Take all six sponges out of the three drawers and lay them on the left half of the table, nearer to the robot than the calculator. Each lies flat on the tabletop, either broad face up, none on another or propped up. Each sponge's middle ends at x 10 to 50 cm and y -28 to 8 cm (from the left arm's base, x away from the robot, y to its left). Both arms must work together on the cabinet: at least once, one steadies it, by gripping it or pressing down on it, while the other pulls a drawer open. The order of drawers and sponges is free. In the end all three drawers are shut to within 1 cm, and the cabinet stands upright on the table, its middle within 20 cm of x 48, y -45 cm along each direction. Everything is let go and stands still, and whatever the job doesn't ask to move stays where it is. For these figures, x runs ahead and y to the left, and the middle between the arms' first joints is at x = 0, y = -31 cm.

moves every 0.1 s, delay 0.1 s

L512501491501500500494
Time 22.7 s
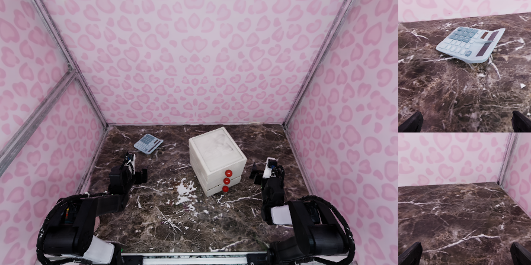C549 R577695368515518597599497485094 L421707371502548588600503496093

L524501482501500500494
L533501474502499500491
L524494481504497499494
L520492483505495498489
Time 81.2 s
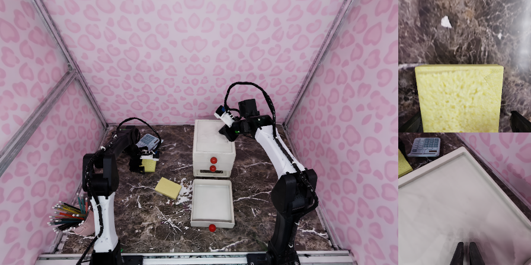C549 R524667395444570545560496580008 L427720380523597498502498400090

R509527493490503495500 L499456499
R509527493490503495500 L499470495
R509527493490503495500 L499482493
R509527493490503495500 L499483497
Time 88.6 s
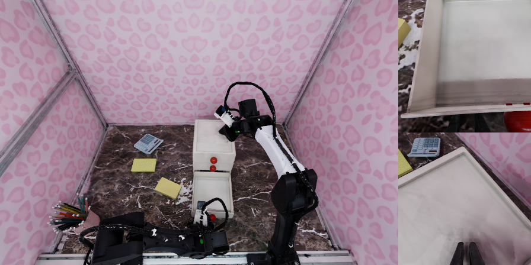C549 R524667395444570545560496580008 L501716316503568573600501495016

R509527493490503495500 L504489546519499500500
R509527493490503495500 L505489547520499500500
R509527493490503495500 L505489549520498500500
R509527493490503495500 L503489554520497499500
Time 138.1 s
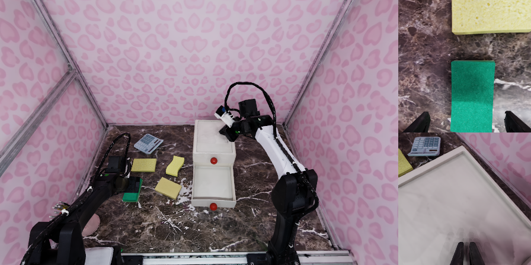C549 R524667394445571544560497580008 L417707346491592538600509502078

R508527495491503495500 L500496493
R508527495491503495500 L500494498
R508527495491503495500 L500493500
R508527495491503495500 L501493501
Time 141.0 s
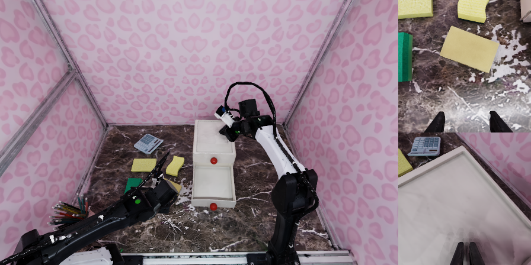C549 R524667394445571544560497580008 L461693324499587550600503496045

R508527495491503495500 L522496487503496502500
R508527495491503495500 L520497489504495503494
R508527495491503495500 L521497488504495503494
R508527495491503495500 L530495484505497503495
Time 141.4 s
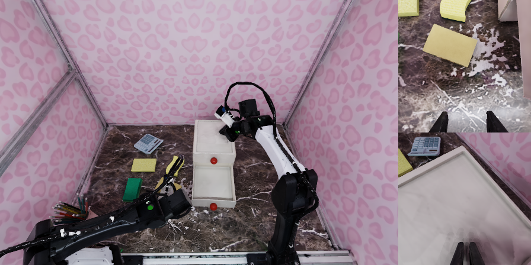C549 R524667394445571544560497580008 L471690320500585553600502497039

R508527495491503495500 L521497488504497503500
R508527495491503495500 L520501492505497503494
R508527495491503495500 L523504493506497503490
R508526495491503495500 L533505491507498503493
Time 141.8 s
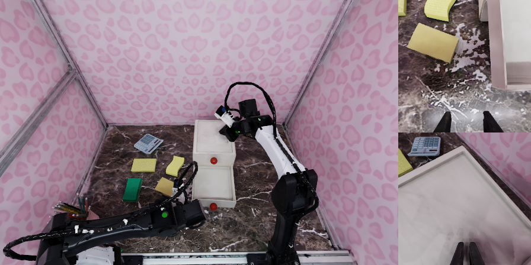C549 R524667394445571544560497580008 L482688315502583556600500497031

R508527495491503495500 L526504492506499503500
R508527495491503495500 L524509499507498502490
R508527495491503495500 L525514504509498502494
R508527495491503495500 L534519505511499502494
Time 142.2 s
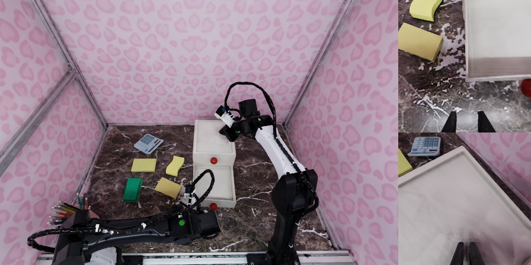C549 R524667394445571544560497580008 L492689313502580560600500497021

R508527495490503495500 L530520517513500501500
R508527495491503495500 L521516532516500500500
R508527495491503495500 L510510532514500500500
R508527495491503495500 L503508539516500503500
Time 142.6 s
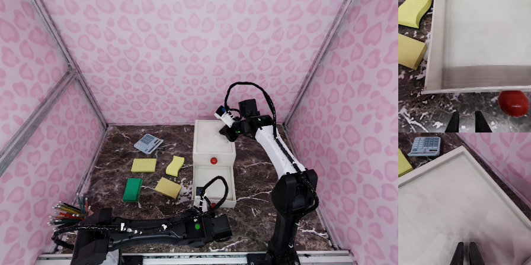C549 R524667394445571544560497580008 L501693317504574567600497497017

R508527495491503495500 L501509541518501505500
R508527495491503495500 L500509543519501506500
R508527495491503495500 L499508547520501505500
R508527495491503495500 L501506548522501505500
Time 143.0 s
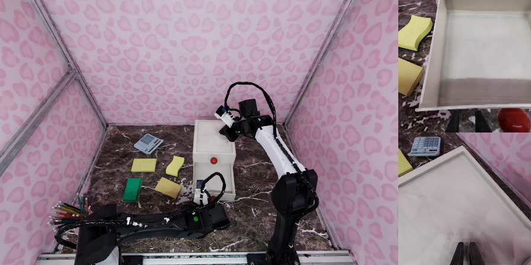C549 R524667394445571544560497580008 L502694330504562578600496498017

R508527495491503495500 L501505538518501505500
R508527495491503495500 L502504538518501505500
R508527495491503495500 L503502539518501504500
R508527495491503495500 L502503545516500504500
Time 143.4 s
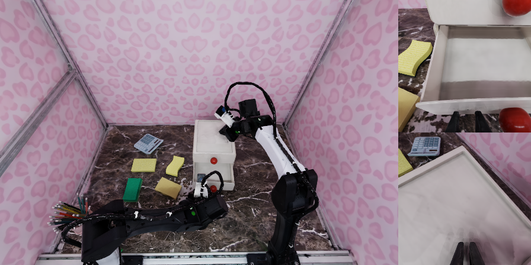C549 R524667394445571544560497580008 L502694342504549587600498496017

R508527495491503495500 L502504549513500504500
R508527495491503495500 L502503546510500504500
R508527495491503495500 L503503539507501503500
R508527495491503495500 L506502533504502502500
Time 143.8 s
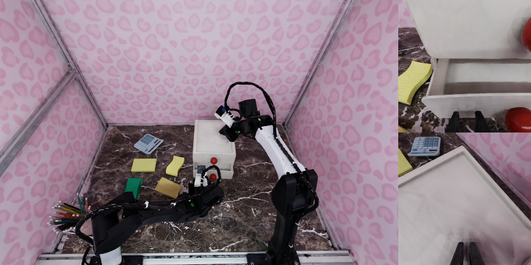C549 R524667394445571544560497580008 L501695355501541591600500499017

R508527495491503495500 L508501527502503501500
R508527495491503495500 L508503524501503501500
R508527495491503495500 L507505515501503502500
R508527495491503495500 L507508508500503502500
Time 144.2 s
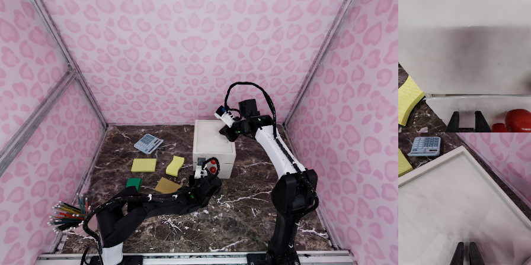C549 R524667394445571544560497580008 L501694364501538592600500499017

R508527495490503495500 L507503489499503502529
R508527495490503495500 L507498475499503501529
R508527495491503495500 L505496468498502501516
R508526495491503495500 L509486469496501501507
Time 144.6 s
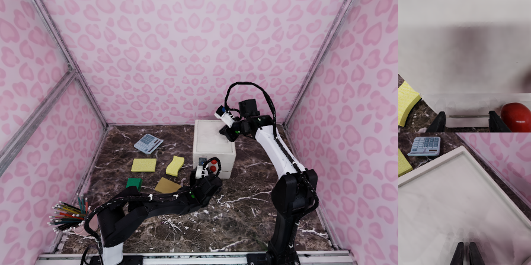C549 R524667394445571544560496580008 L503694361502539592600501497045

R508527495490503495500 L508481477493499502507
R508527495490503495500 L510479487490498503506
R508527495491503495500 L512476490488498503500
R508527495490503495500 L513481490486499504500
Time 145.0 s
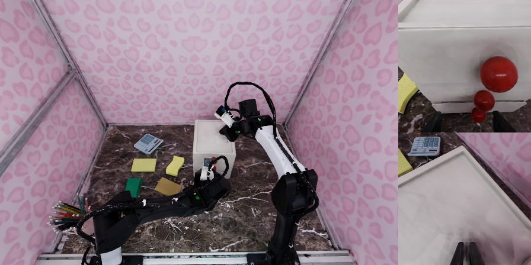C549 R524667394445571544560496580008 L509684356504544590600498496053

R508527495490503495500 L515488489483500506500
R508527495491503495500 L510506495485501508500
R508527495491503495500 L503522499487502510500
R508527495490503495500 L497532501490502511500
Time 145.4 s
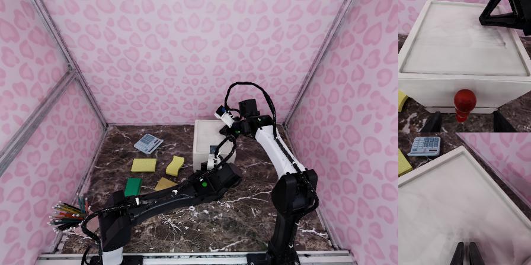C549 R524667394445571544560496580008 L515671356505551586600494498054

R508527495491503495500 L499528504493502509500
R508527495491503495500 L502519508495501505500
R508527495490503495500 L504513509496501504500
R508527495490503495500 L504512509497501504500
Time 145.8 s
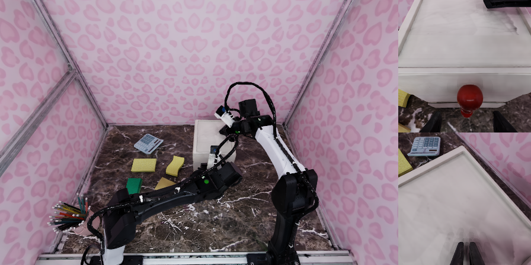C549 R524667394445571544560496580008 L514675357503556583600498498054

R508527495491503495500 L504513507497502504500
R508527495491503495500 L503516504497502505500
R508527495490503495500 L503516502497502505500
R508527495490503495500 L503516501497502505500
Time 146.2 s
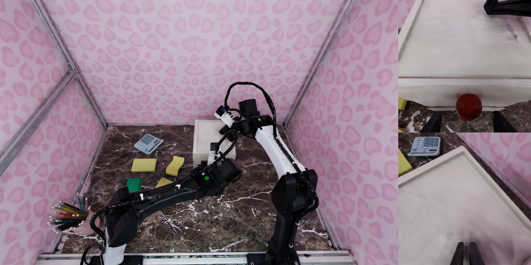C549 R524667394445571544560496580008 L514674359503556583600497498054

R508527495491503495500 L503516501498502505500
R508527495490503495500 L503516501498502505500
R508527495490503495500 L503515501498502505500
R508527495491503495500 L503514501498502504500
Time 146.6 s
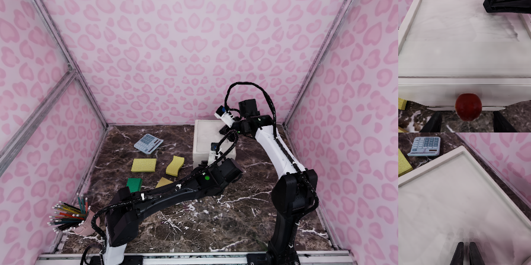C549 R524667394445571544560496580008 L514676359502557582600500498054

R508527495491503495500 L502508501
R508527495490503495500
R508527495491503495500
R508527495491503495500
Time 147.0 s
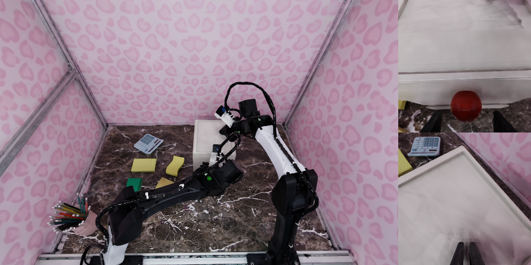C549 R524667394445571544560496580008 L515678359502558581600502496054

R508527495490503495500
R508527495490503495500
R508527495491503495500
R508527495491503495500
R508527495490503495500
R508527495490503495500 L501498507500500499494
R508527495491503495500 L501498514500500499494
R508527495491503495500 L501499513
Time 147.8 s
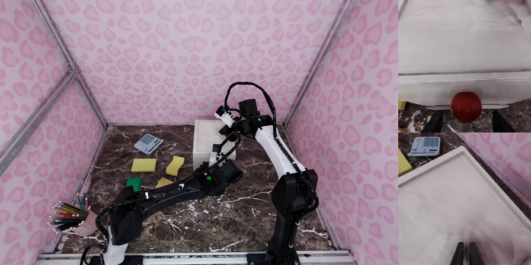C549 R524667394445571544560496580008 L515678360502558581600502496050

R508527495490503495500 L502501508
R508527495490503495500 L503504501500501501494
R508527495491503495500 L504503499500501501494
R508527495491503495500 L503503499500501501489
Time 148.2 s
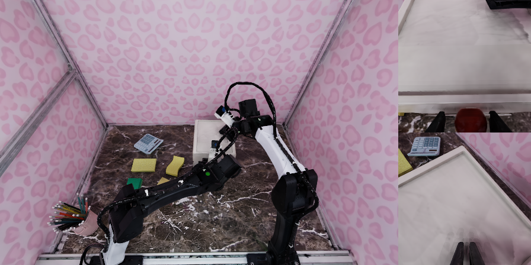C549 R524667394445571544560496580008 L514677363502558581600501497043

R508527495491503495500 L503503499500500501489
R508527495490503495500 L502502499500500500489
R508527495490503495500 L501502499500500501489
R508527495490503495500 L499501499500500501489
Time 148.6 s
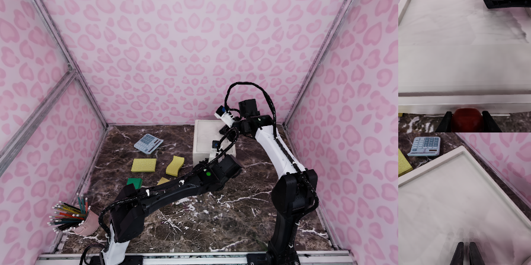C549 R524667394445571544560496580008 L515678363502558581600501497031

R508527495491503495500 L499501499500500501494
R508527495491503495500 L499501499500500501494
R508527495490503495500 L499501487499500501494
R508527495490503495500 L498501476499500501504
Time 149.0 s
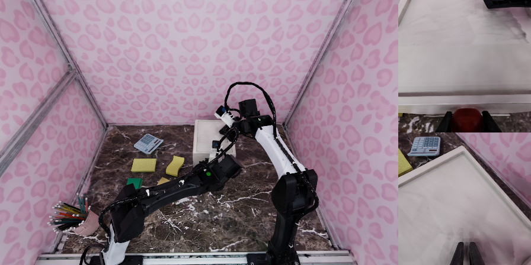C549 R524667394445571544560496580008 L515678363502558581600501497031

R508527495490503495500 L497502461497500501500
R507527495491503495500 L496502450494500501500
R507527495491503495500 L495502451492501501500
R507527495491503496500 L494503450490501501500
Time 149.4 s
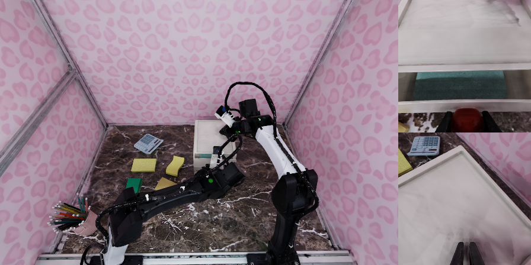C549 R524667394445571544560497580008 L516678354500559581600501498031

R506527495491503496500 L492503447489502501500
R506527495491503496500 L492503451489502501500
R506527495491503496500 L492503448489502501500
R506527495491503496500 L491503449488501500500
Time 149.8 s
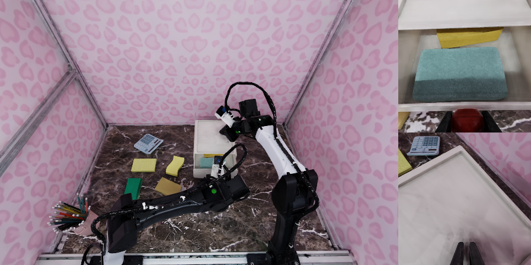C549 R524667394445571544560496580008 L516678343500562578600502498031

R506527495491503496500 L491503450488501501500
R506527495491503496500 L491502463490501500500
R506527495491503496500 L491502467490501500500
R506527495490503496500 L491502470490501500500
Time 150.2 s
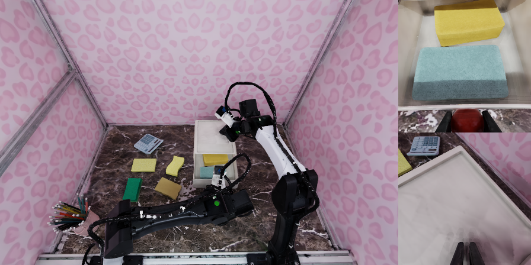C549 R524667394445571545560496580008 L515678332500565576600502498031

R506527495490503496500 L492502469490501500500
R506527495490503496500 L492502471489501500500
R506527495490503496500 L492502474489501500500
R506527495490503496500 L492502476490501500500
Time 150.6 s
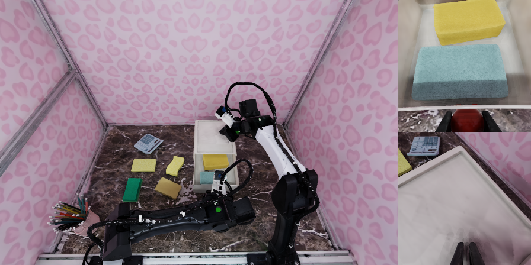C549 R524667394445571545560496580008 L515678327500567574600502498031

R506526495491503496500 L492502477490501500500
R506527495490503496500 L492501477490501500500
R506527495490503496500 L492502478490501500500
R506527495490503496500 L492501479491501500500
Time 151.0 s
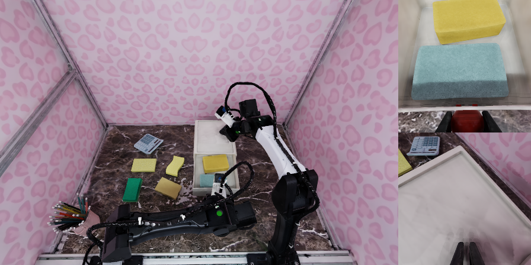C549 R524667394445571545560496580008 L515678324500569573600502498031

R506527495490503496500 L492501482491501500500
R506527495490503496500 L492501485492501500500
R506527495490503496500 L492501487492501500500
R506527495490503496500 L492501487492501500500
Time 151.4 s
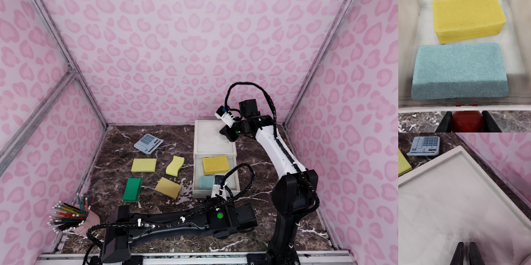C549 R524667394445571545560496580008 L515678322501569572600502498031

R506527495490503496500 L492501487492501500500
R506527495490503496500 L492501487492501500500
R506527495490503496500 L493501489493501500500
R506527495491502496500 L494501493495500500500
R506527495491502496500 L496501496
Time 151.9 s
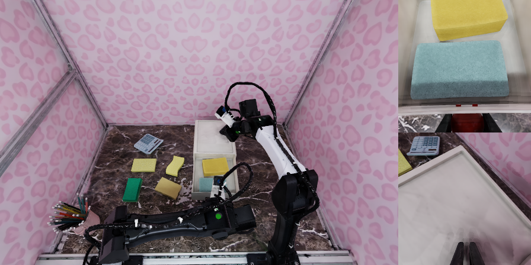C549 R524667394445571545560496580008 L514678319501573568600501496031

R506527496491503496500 L497501499
R506527496491502496500 L497501499
R506527496491502496500 L497501499
R503513497494501497500 L497501499499499500519
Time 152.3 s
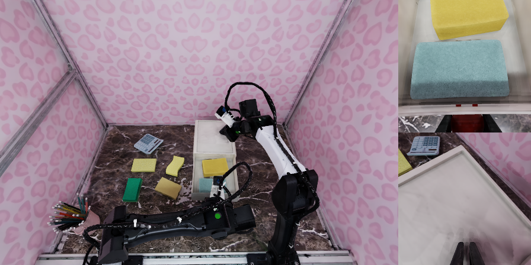C549 R524667394445571544560496580008 L514678319502574568600501496031

R501500499499500499500 L498501499499499500519
R500490494498497498509 L492495489502499501518
R499480489498494498509 L488487481505500500506
R497473486498492498506 L484483475506500499500
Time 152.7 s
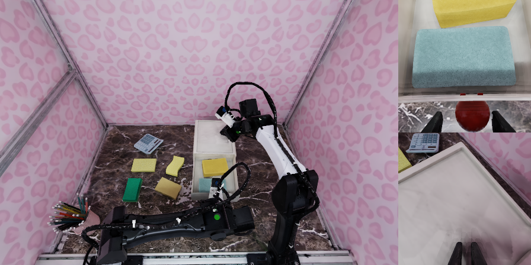C549 R526667392448575541559497580016 L512679313501578563600502496054

R493470481500489499521 L473482485508499499500
R489467477502487499521 L464484500510498499500
R486467473502485500512 L457486510511497500500
R487472481503487501500 L470487513511498499500
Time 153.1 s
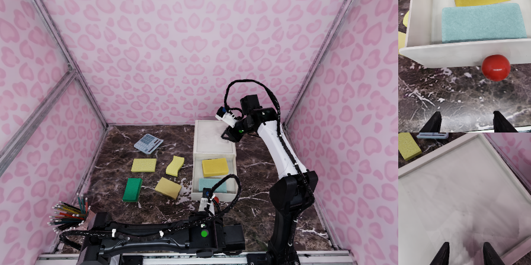C549 R528662385450580533553498585037 L501677306502578563600502494054

R482479478502486502521 L473485514511498498500
R478485472501484501521 L470487514512499499500
R474486467501482501511 L464488514512499499500
R476482475503485503500 L474486514511499498500
